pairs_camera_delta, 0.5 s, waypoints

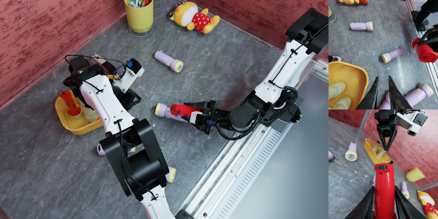R 71 5 858, -92 -22 33, 18 -97 -16, 36. L -89 -35 844, 53 2 85, 72 52 -46, 18. Camera 862, 0 -51 -86

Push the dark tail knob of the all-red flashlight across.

R: position x=+1 y=+0 z=-1 rotation rx=-0.7 ry=-0.3 rz=+0.2 grip=-36 | L: position x=+78 y=+29 z=-41 rotation rx=+7.5 ry=+20.0 rz=+7.8 grip=-1
